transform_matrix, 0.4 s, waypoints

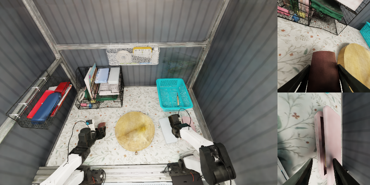R 222 -375 49, 28 -57 -77, -12 -82 56, 48. L 283 242 85, 81 -19 -55, -1 -95 32, 66. Camera -100 -36 899, 65 -3 -76, -8 -100 -3
right matrix: 0.953 -0.116 0.278 0.222 0.067 -0.818 -0.571 -0.375 0.294 0.563 -0.772 0.049; gripper: 0.048
left matrix: 0.582 -0.006 0.813 0.283 0.258 -0.947 -0.192 0.242 0.771 0.322 -0.550 0.085; gripper: 0.066

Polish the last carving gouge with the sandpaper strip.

right matrix: 0.937 -0.120 0.328 0.222 -0.040 -0.970 -0.242 -0.371 0.347 0.214 -0.913 0.037
left matrix: 0.591 -0.015 0.807 0.283 0.249 -0.948 -0.200 0.242 0.768 0.319 -0.556 0.084; gripper: 0.050
